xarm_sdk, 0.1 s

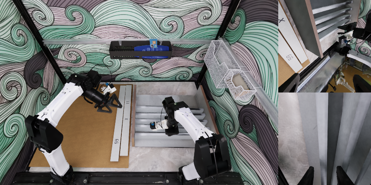R 239 -241 110, 2 0 -100, 100 0 2, 39. L 294 60 266, -17 -72 -67, -19 -64 74, 93. Camera -127 -75 895, 65 1 -76, 0 -100 -1
right.set_servo_cartesian([239.0, -241.4, 109.6, 178.9, 0.1, 89.9])
right.set_gripper_position(355)
left.set_servo_cartesian([294.2, 60.4, 265.5, 132.1, -1.3, -14.7])
left.set_gripper_position(850)

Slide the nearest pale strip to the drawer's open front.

right.set_servo_cartesian([239.2, -241.4, 106.7, 178.7, 0.1, 89.6])
right.set_gripper_position(345)
